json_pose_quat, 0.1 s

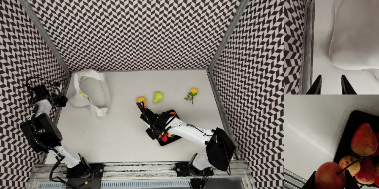R 188 -86 100, 15 9 -98, 64 -77 3, 41. L 413 490 116, 61 -2 -79, -3 -100 0, 32. Camera -111 -29 978, 54 1 -84, -1 -100 -2
{"right": {"position": [0.188, -0.086, 0.100], "rotation": [0.017, -0.936, -0.340, -0.087], "gripper": 0.041}, "left": {"position": [0.413, 0.490, 0.116], "rotation": [0.005, 0.946, -0.012, 0.323], "gripper": 0.032}}

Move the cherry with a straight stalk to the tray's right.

{"right": {"position": [0.201, -0.166, 0.119], "rotation": [0.008, -0.941, -0.328, -0.084], "gripper": 0.000}, "left": {"rotation": [0.005, 0.946, -0.012, 0.324]}}
